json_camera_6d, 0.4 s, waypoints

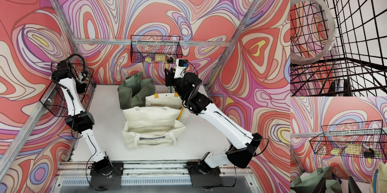R 130 -143 650, -31 -75 59, 93 -13 33, 35. L -426 -38 810, -12 28 95, 95 30 3, 10. Camera 886, 1 -63 -78
{"right": {"position": [0.130, -0.143, 0.650], "rotation": [0.172, -0.652, -0.739, 0.935, -0.129, 0.331], "gripper": 0.035}, "left": {"position": [-0.426, -0.038, 0.810], "rotation": [0.278, -0.910, 0.307, 0.953, 0.301, 0.031], "gripper": 0.010}}

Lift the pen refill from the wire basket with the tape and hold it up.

{"right": {"position": [0.129, -0.143, 0.650], "rotation": [0.173, -0.652, -0.738, 0.933, -0.131, 0.334], "gripper": 0.036}, "left": {"position": [-0.426, -0.036, 0.813], "rotation": [0.276, -0.906, 0.322, 0.953, 0.300, 0.028], "gripper": 0.000}}
